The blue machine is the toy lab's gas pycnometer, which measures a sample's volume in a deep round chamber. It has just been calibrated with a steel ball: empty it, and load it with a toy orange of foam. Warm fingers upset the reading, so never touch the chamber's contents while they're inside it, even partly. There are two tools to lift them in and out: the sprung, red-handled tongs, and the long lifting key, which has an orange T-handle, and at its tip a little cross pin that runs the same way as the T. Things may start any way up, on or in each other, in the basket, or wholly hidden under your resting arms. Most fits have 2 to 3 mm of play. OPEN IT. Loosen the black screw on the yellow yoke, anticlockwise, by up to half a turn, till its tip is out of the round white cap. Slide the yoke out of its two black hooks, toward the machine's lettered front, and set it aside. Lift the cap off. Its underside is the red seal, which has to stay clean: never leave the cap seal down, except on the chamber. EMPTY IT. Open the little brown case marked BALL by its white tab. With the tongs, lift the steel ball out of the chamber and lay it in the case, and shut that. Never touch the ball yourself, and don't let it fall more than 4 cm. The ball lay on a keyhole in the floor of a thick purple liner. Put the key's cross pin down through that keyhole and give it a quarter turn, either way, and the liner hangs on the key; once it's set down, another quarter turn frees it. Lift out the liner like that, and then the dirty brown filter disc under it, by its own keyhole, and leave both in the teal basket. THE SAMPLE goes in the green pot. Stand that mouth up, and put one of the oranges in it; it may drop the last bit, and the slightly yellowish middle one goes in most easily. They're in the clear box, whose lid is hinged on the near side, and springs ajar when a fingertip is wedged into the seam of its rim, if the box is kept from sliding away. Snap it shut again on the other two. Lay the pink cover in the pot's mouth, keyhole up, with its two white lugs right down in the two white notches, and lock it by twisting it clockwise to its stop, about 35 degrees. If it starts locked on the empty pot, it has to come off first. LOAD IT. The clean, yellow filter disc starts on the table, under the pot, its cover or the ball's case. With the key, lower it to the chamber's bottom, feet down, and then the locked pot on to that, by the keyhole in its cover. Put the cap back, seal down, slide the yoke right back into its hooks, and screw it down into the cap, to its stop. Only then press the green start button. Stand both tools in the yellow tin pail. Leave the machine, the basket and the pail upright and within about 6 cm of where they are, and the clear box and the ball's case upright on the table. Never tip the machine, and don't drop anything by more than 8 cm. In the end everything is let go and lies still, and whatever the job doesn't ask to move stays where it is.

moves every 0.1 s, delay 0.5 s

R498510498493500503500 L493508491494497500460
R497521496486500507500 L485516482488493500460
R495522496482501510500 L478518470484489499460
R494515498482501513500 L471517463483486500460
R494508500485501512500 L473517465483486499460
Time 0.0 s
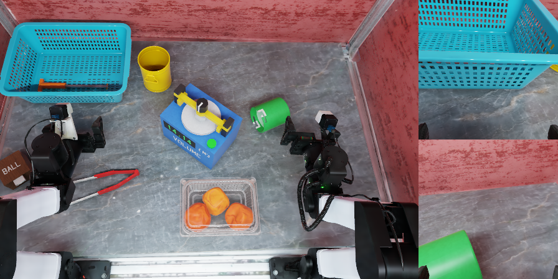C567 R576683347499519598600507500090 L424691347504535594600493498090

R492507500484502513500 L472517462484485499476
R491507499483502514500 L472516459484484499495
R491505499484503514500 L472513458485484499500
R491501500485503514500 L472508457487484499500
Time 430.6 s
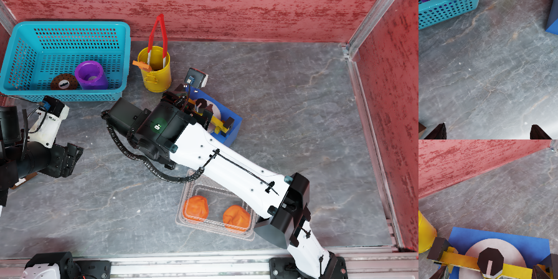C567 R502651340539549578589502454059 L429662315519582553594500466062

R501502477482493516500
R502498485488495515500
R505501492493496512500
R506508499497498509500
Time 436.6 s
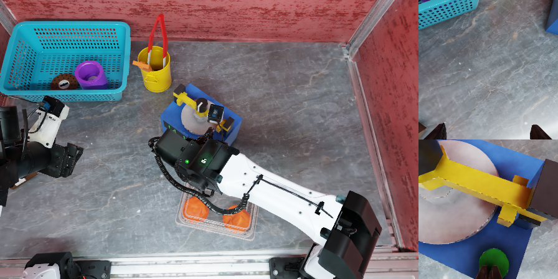C567 R510677324516577562597499477000 L429662315519582553594500466062

R505512504
R505512504
R505512503499502498500
R505512503499502497500
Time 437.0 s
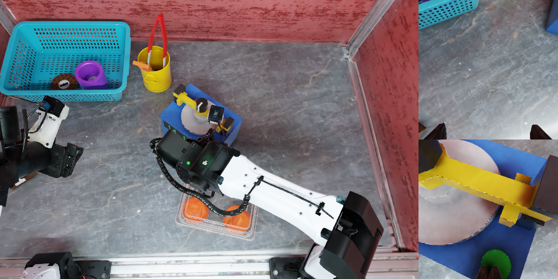C567 R510678324514576563597501477000 L429662315519582553594500466062

R505512503498502497500
R505512503498502497500
R505512503498502497500
R505511503498502497500
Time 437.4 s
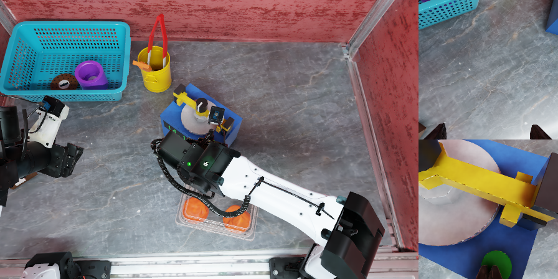C567 R509678324514576564597502477000 L429662315519582553594500466062

R505511502498502497500
R505511501498501497500
R504511500498501498500
R504511499497500498500
R503511497497500498500
R503510496496500498500
R502510496496500498500
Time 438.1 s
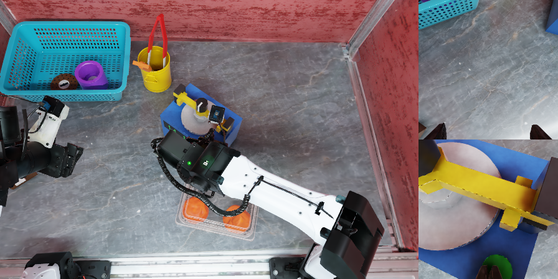C567 R510678325515575565597502476000 L429662315519582553594500466062

R502510496496500498500
R502510496496500498500
R502510496496499499500
R502510496496499499500
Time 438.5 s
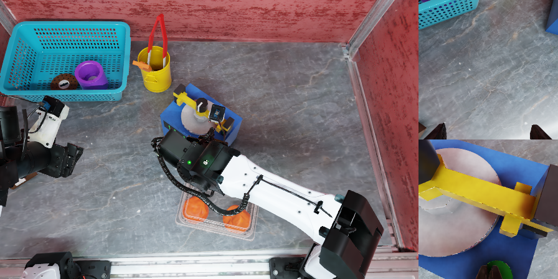C567 R510678326515574566597502475000 L429662315519582553594500466062

R501512494495499498500
R501514492494498498500
R501515491494498498500
R500517491493498497500
R501516491493498497500
R501516491493498497500
R501516491493498497500
R501516491493498497500
R501516491493498497500
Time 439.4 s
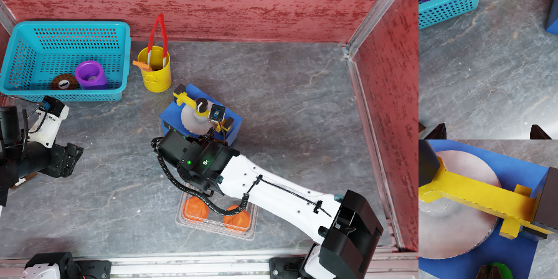C567 R510678327515573566597502475000 L429662315519582553594500466062

R501516491493498497500
R501516491493498497500
R501516491493498497500
R501516491493498497500
R501516491493498497500
R501516491493498497500
R501516491493498497500
R501516491493498497500
R504510489492498496500
R506505488492498495500
R507491489492499495500
R508477490492499495500
R509465488494496496540
R509454488497493499540
R517450482499488502540
R524441478502485506540
R528440476504485508540
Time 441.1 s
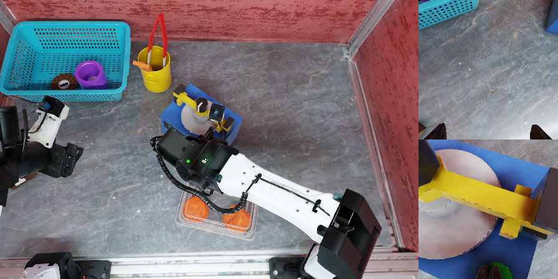C567 R511677326517576563597499475000 L429662315519582553594500466062

R525450478504486507526
R517464482503488504509
R511474486502489503500
R509477488503490503500
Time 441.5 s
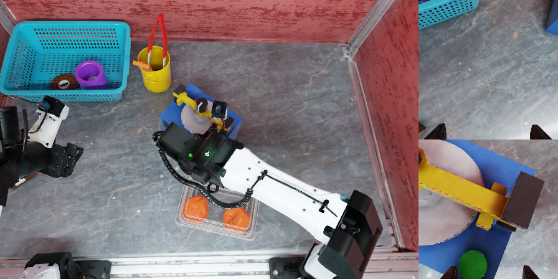C567 R516671322517580558598492481063 L429662315519582553594500466062

R506476491504493504500
R505473492505494505500
R504473493505494506500
R505474493505495506500
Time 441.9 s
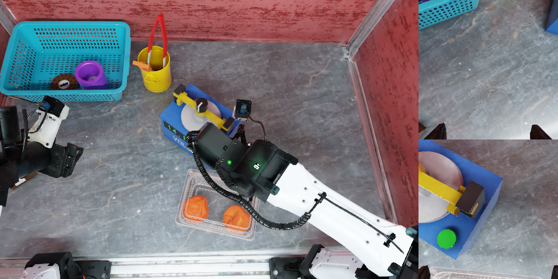C567 R524662317510580559599495491088 L429662315519582553594500466062

R506473493505495506500
R505473493505495506500
R504475493505495505500
R502477494506496505500
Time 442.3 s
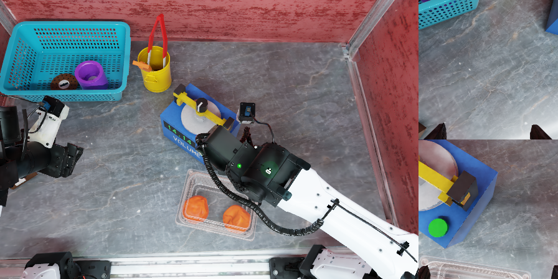C567 R527661315508581558600494496088 L429662315519582553594500466062

R501479495506496505500
R500480496506497505500
R499479497506497506500
R498478498506498506500
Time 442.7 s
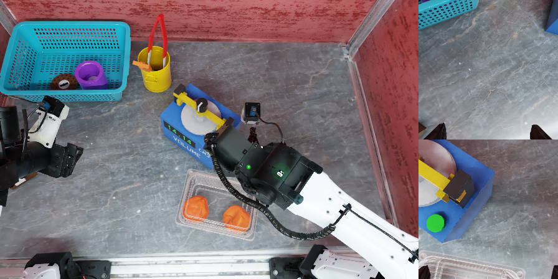C567 R529659313505581558600494498088 L429662315519582553594500466062

R498478498506498506500
R498480498506498506500
R497484500504499505500
R496490502503499503500
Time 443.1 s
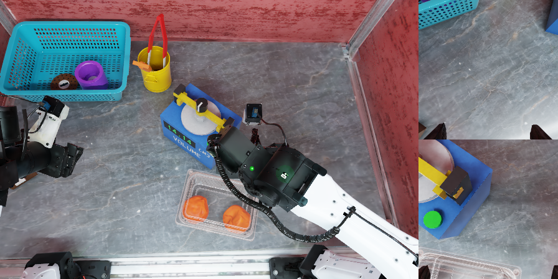C567 R529660313506582557600494499088 L429662315519582553594500466062

R495494502
R496497502
R497499501
R497500501
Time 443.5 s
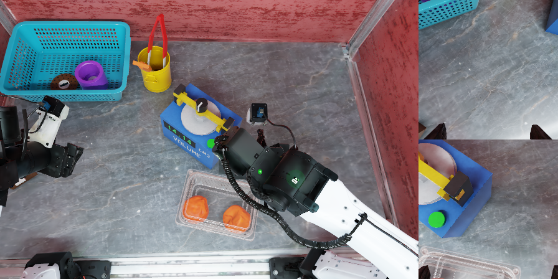C567 R531655312502580560600498500088 L429662315519582553594500466062

R498500501
hold
hold
R500502500
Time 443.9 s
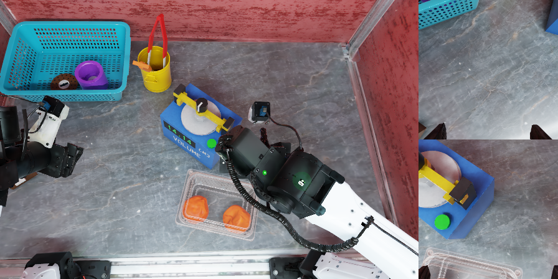C567 R530654313500579562600499500088 L429662315519582553594500466062

R500502500
hold
hold
hold
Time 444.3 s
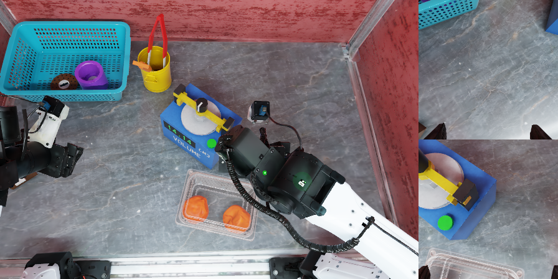C567 R529653313500579562600500501088 L429662315519582553594500466062

hold
hold
hold
hold
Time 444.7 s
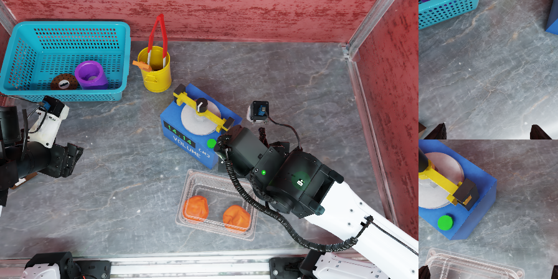C567 R529654313500579562600500501088 L429662315519582553594500466062

hold
hold
hold
hold
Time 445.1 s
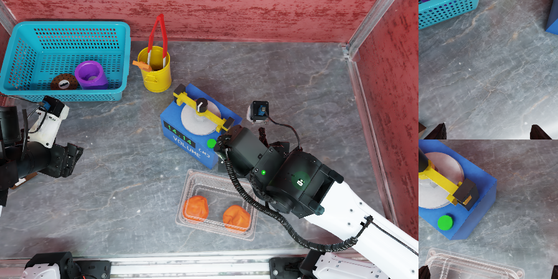C567 R529654313500579562600500501088 L429662315519582553594500466062

hold
hold
hold
hold
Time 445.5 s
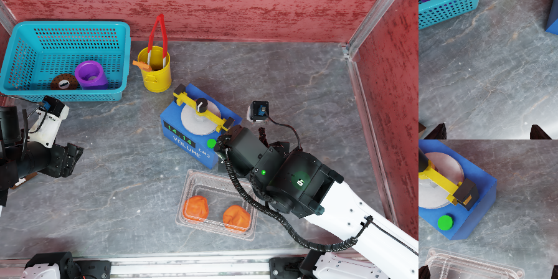C567 R529654313500579562600500501088 L429662315519582553594500466062

done
